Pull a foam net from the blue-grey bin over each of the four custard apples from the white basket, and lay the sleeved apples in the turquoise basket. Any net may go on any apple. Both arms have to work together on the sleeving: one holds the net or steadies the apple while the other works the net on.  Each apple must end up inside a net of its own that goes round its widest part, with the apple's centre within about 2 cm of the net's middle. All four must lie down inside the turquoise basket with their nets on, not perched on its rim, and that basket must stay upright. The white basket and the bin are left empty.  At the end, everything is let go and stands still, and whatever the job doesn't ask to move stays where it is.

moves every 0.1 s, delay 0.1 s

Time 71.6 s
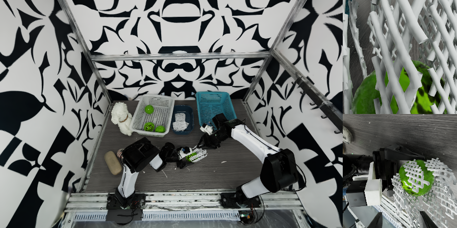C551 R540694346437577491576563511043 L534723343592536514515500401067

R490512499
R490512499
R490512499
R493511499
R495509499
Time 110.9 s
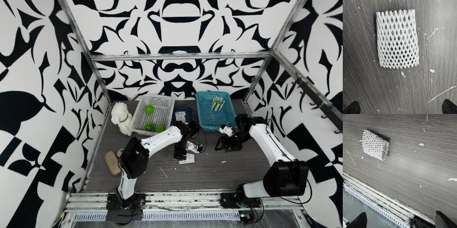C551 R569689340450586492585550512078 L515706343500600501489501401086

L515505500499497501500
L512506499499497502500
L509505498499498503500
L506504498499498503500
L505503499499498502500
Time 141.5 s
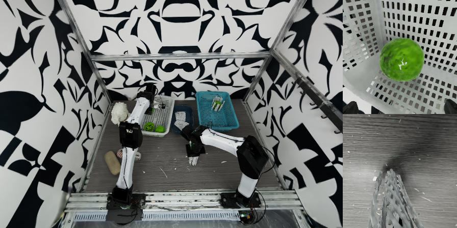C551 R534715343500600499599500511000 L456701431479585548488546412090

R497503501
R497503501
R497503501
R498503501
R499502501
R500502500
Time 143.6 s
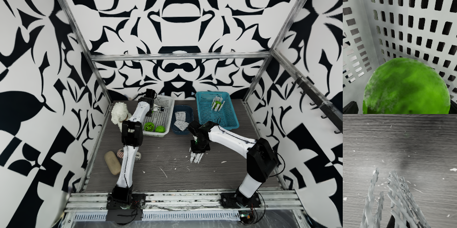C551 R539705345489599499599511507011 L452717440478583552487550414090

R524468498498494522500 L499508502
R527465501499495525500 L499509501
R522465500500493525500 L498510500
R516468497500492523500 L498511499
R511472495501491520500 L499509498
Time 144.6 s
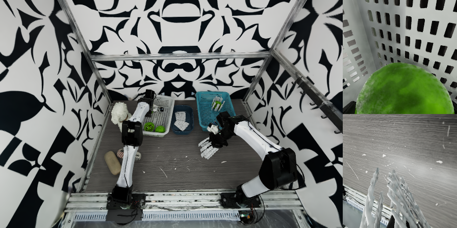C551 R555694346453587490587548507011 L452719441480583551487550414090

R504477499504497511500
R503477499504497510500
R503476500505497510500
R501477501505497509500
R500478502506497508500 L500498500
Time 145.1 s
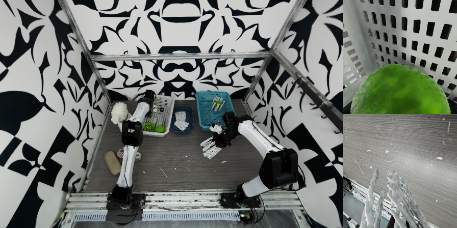C551 R557693345447584488584554507011 L452720440480584551487549414090

R498480503506498506500 L500497500
R497482503506498505500 L501497501
R497482503506499505500 L500497501
R498482503506499505500 L500497501
R498484503505499504500 L500497501
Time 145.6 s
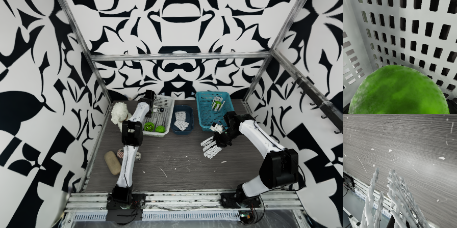C551 R557690346445583489582556509011 L452720440480584551487549414090

R499489501504499503500 L500497501
R499495500 L501497501
L500497501
L500497501
L500497501
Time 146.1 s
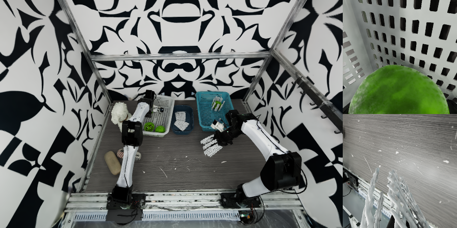C551 R557687346442581491580558512011 L452720440480584551487549414090

L500497501
L500497501
L500498500
hold
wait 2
L500500499500500500468
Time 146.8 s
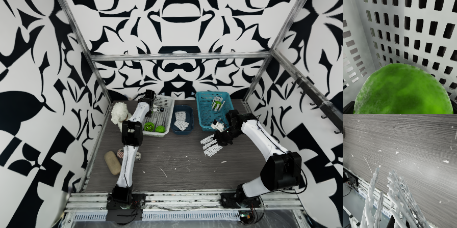C551 R557687346442581491580558512011 L452719441480583551487550414083

L500500499500500500468
L500500499500500500483
L500500499500500500491
L500500499500500500491
L500500499500500500491
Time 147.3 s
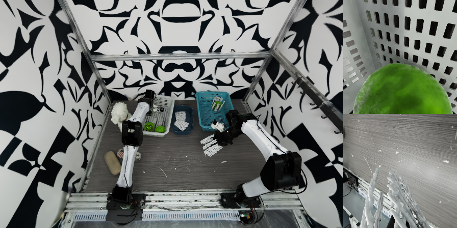C551 R557687346442581491580558512011 L452719441480583551487550414069

hold
hold
L503487493499500499490
L506473488499500498490
L506472488
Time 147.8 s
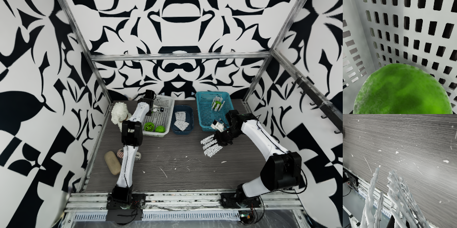C551 R557687346442581491580558512011 L452719439479584550487548413069

L509463485499500494490
L515460481499500491490
L519462477498501489490
L524462473498501487490
L527464471497501486490
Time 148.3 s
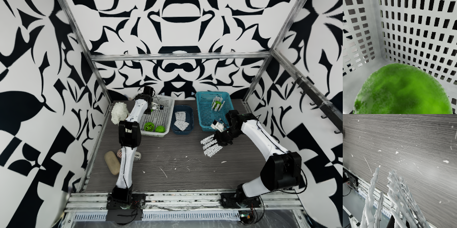C551 R557687346442581491580558512011 L454705433486586549490548413069

L528466470496501484490
L523475477496501487490
L523477475495501486490
L525476472495501486490
L528472468495501484490
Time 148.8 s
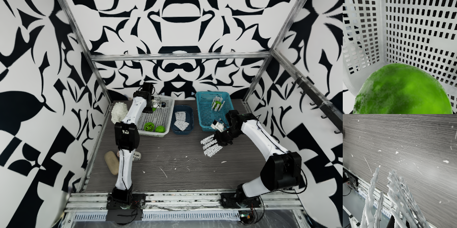C551 R557687346442581491580558512011 L462695424499589546496545411069

L525473473496501487490
L527475472497501485490
L529481469496501485490
L532483464494502483490
L528483473497501485490
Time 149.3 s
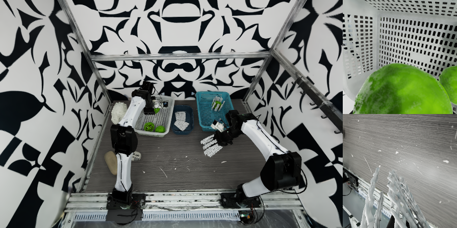C551 R557687346442581491580558512011 L471687411514590540501541409069

L530486473497501485490
L531492469497501484490
L535494466497501483490
L531492476499501485490
L532488479500501484490
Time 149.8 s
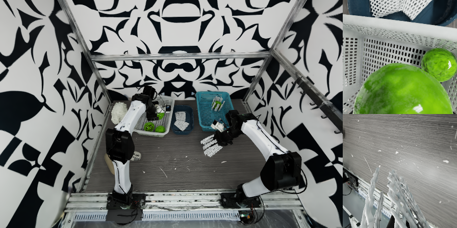C551 R557687346442581491580558512011 L479687398526590534505534406069

L533489478500501484490
L536492470498501483490
L532491477499501485490
L532489478499501484490
L532491477499500483490
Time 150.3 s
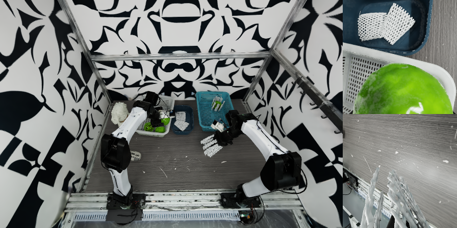C551 R557687346442581491580558512011 L488686387538587532508531405069

L535495470498501482490
L531493477499501484490
L532495480499501483490
L532499481499501482490
L535506474498501481490
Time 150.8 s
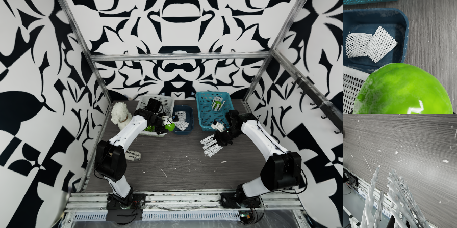C551 R557687346442581491580558512011 L498689374552581527512524404069

L531501480498502484490
L530501484499501483490
L530503486500501482490
L532512479499501481490
L529507484500502484490
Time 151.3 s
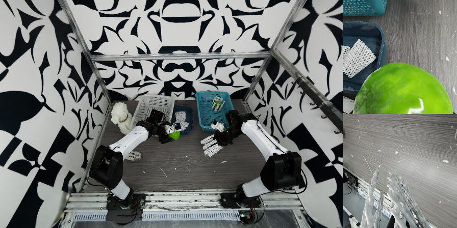C551 R557687346442581491580558512011 L505698362563575522514516402069

L530504487500502483490
L531502488501501481490
L533508481500502480490
L528503485500502483490
L529501487501502482490
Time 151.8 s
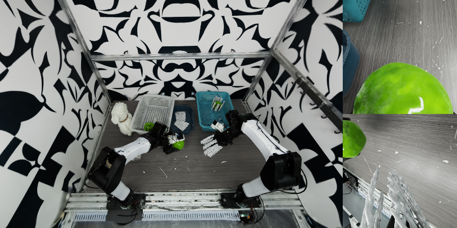C551 R557687346442581491580558512011 L512707353572567518515510402069

L531501488502501481490
L533509481500502480490
L529506486500502484490
L530507491499502483490
L533508493500501481490
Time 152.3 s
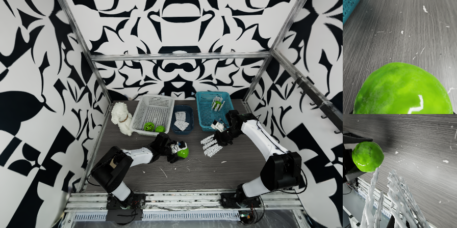C551 R557687346442581491580558512011 L521714345582554517516506401069

L533511490499502482490
R493506499 L533514493499502482490
R488511498 L533506501500501482490
R487511499 L527499505502501484490
R484510500 L522496505502501487490
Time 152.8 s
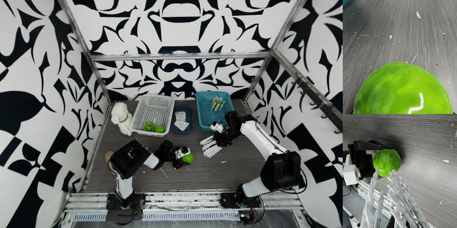C551 R555691345443581490581558510011 L529723342589544514516500401069

R484509502 L517499504502501490490
R484510501 L515502503501502492490
R488505501 L512502503501502494490
R489503502 L509502502500502497490
R490503502 L507502501
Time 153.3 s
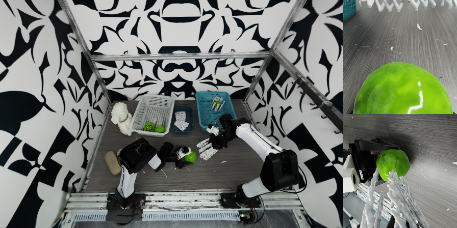C551 R551695345443581490581558510011 L532723343592537515516500401069

R490504501 L507503501
R490504500 L507503501
R490504501 L507503501
R489504500 L505503500
R491502501 L503503499
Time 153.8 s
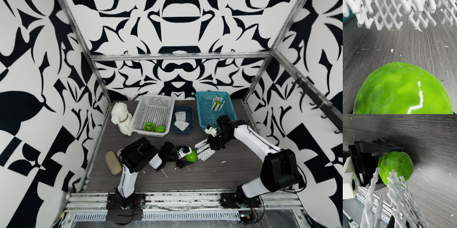C551 R548697344443582490581558510011 L533723344592536514515500401069

R494500501 L501503498
R496498501 L500503498
R496498501 L499503499
R497498500 L499502499
R497498500 L499503499
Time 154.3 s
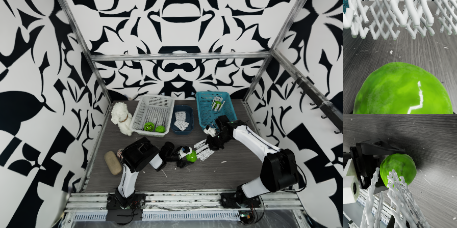C551 R547698345443582491581558510011 L534723343593535514514500401069

R497498500 L499502499
R498498500 L499502499
R499498500 L499502499
L499502499
L499502499
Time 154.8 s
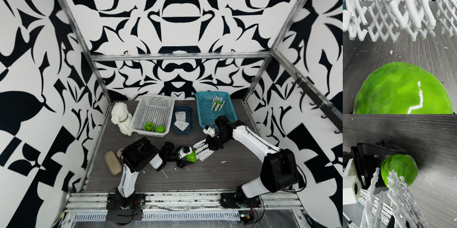C551 R547697344443582491581558511011 L534723343593535514514500401069

L499502499
L499502499
L499502499
R498502502502496500521 L499502499
R497505503505492501521 L499502499
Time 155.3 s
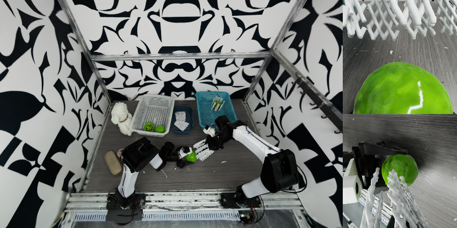C551 R547697344443582491581558512026 L534723343593535514514500401069

R496505504506491501512 L499502499
R496508506508489501500 L499502499
R496510506508487501500 L499502499
R496511505507487500500 L499502499
R497511503504490500500 L499502499
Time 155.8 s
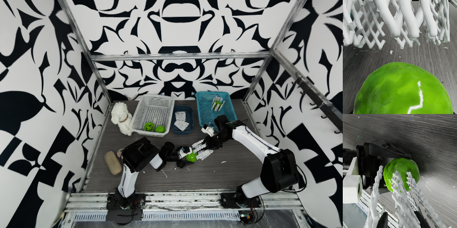C551 R545698346442581492577557527032 L534723343593535514514500401069

R498509502502494500500 L499502499
R499507502501496500500 L499502499
R500506501 L499502499
R500506500 L499502499
R500507500 L500502499
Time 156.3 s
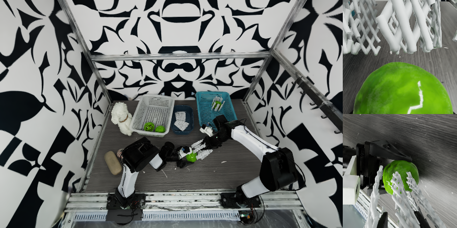C551 R545699346443581492576557531032 L534723343593535514514500401069

R500506500 L499502499
R500504500 L499502499
hold
L500502499
L500502499
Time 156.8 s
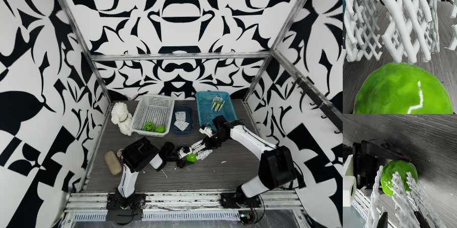C551 R545700346443582491576557532032 L534723343593535514514500401069

hold
R498499500500501494500
R495497500501501487500
R494496501502501482500
R494493505504503479500
R499498506503504484500
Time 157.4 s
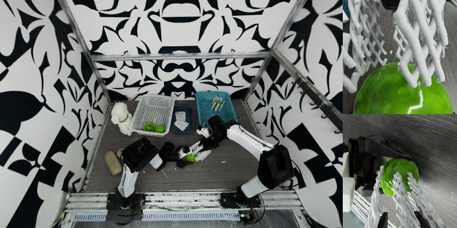C551 R542700345454589491581546536032 L534723343593535514514500401069

R503503505502505489500
R508507506500505498500
R509507505499504504500
R509509504498503509500
R508507505498502513500
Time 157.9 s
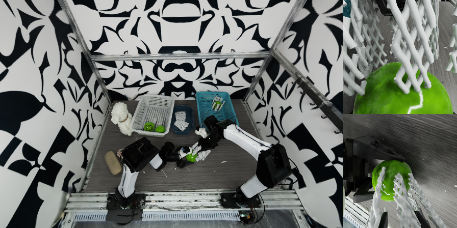C551 R545704346458590491584543532032 L534723343593535514514500401068

R504505505499500515500
R502504504500499516500
R500504504500499516500
R500505503500499516500
R499505503500499516500
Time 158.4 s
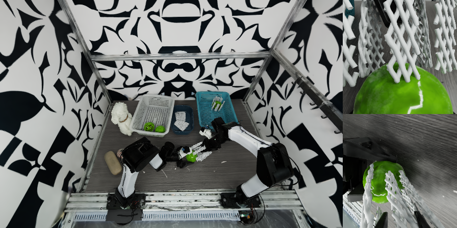C551 R547707347444582490577556530032 L534723343593535514514500401068

R498505502500499516500
R497503502500498514500
R496503502499498514500
R496503501499498514500
R496503500499499514500
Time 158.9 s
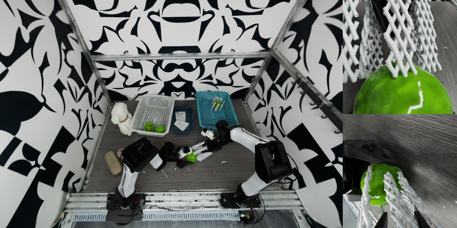C551 R548710348434574489569566530032 L534723343593535514514500401068

R496500499499499510500
R496497499500499507500
R496496500500499505500
R497496499499500505500
R497496499499500504500
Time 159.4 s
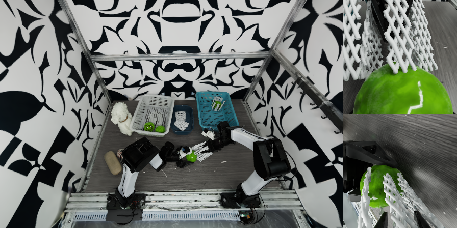C551 R548711348430570489565570530032 L534723343593535514514500401068

R497496498499500504500
R497497498499500503500
R498498498
R499498499
hold
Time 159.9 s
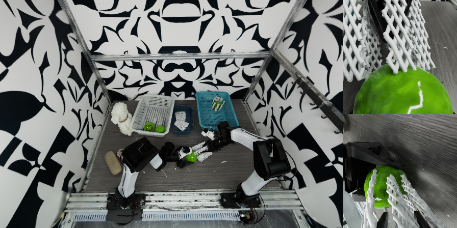C551 R547711348428568489563572530032 L534723343593535513514500401068

hold
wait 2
R501499498498502500500
R502499496496503499500
R501498493496504498500
R501497491496504497500
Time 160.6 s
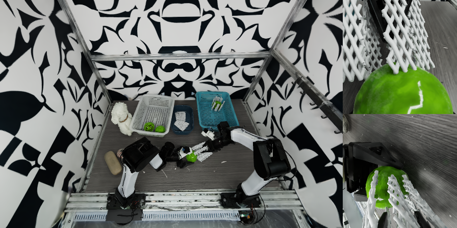C551 R547711348427567489563573528032 L534723343593535513514500401068

R500497493500500497500
R499497497505496497500
R498498500509492497500
R497498500512490497500
R496498501514488497500
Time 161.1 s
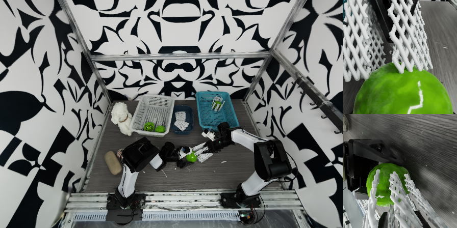C551 R547710346427568488562572531032 L534723343593535513514500401068

R497498503515488497500
R497498504516487497500
R496498506517487497500
R497497506514490497500
R498497507511494497500
